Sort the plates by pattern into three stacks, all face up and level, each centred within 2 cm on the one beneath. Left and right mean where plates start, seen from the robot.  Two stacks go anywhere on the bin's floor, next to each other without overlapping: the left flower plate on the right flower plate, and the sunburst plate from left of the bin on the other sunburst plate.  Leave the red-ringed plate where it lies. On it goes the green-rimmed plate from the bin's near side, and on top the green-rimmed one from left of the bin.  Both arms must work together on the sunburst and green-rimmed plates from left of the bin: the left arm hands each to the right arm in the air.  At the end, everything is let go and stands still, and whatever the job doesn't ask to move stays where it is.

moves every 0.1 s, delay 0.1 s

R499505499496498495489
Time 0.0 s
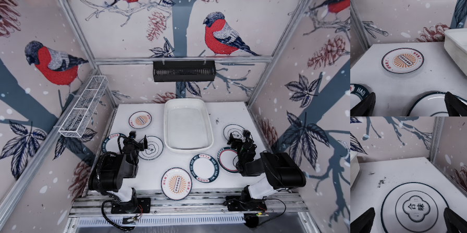C549 R603692376518517597598504481094 L440692373498521598600505501093

R499510498492496490489
R499515496487492481484
R499516494483488475489
R501515492480482467483
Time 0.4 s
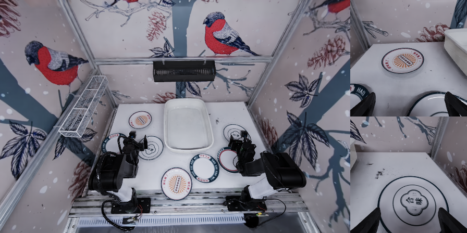C549 R603697375517527595598488486073 L440692373498521598600505501093

R501516491478478461488
R500516491476474458483
R499516490475471458489
R500515488476468459484
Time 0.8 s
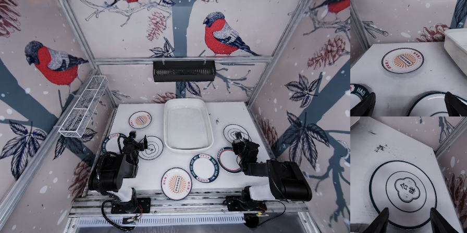C549 R605702372511542590587451512051 L440692373498521598600505501093

R500514486476466460489
R499515484476463461483
R498513482476462463489
R499510483478461465491
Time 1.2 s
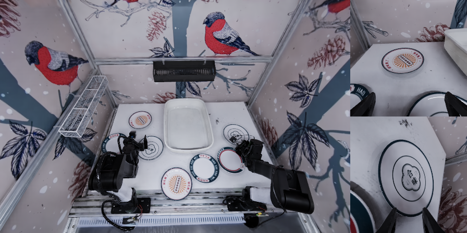C549 R607705368505558581554430547030 L440692373498521598600505501093

R500509482479461468500
R500507486482465474500
R500506488485470479500
R499504493490479487500
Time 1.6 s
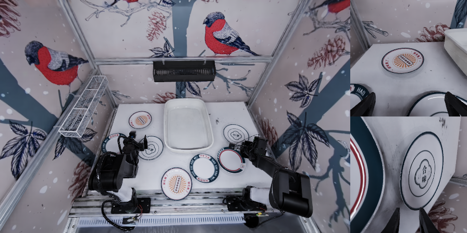C549 R609707365501570572518429569027 L440692373498521598600505501093

R499503496493486492500
R497502498496492497500
R497499500498495499500
R497498500499497501500
